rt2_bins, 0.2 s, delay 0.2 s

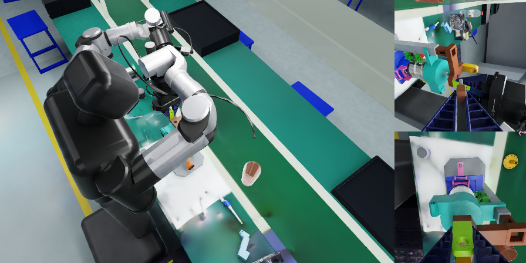R 283 48 361, 0 0 -100, 100 6 0, 24. L 373 153 416, -13 -90 -41, -5 -40 91, 12. Camera 26 -536 1228, 29 45 -84, 83 -55 0

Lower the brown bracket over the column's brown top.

0 128 128 126 128 128 128 235 128 128 128 128 128 128 255
